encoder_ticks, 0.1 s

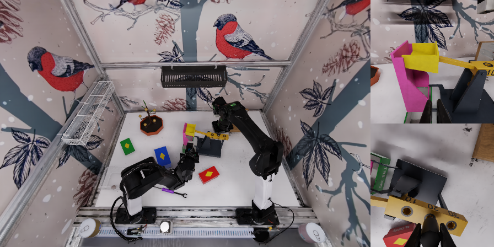R joints 24 116 118 -81 4 10, 394 -143 195, 22 2 -98, 22 -98 3, 21. L joints -58 107 36 64 -48 -5, 329 18 152, 99 -15 -6, -15 -99 0, 5. Camera -121 34 899, 64 2 -77, 1 -100 -2
2323,3364,3395,1123,2099,2164,21,1393,3261,2462,2776,1496,1993,5

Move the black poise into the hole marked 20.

2323,3358,3393,1125,2098,2166,10,1392,3263,2461,2778,1494,1994,5
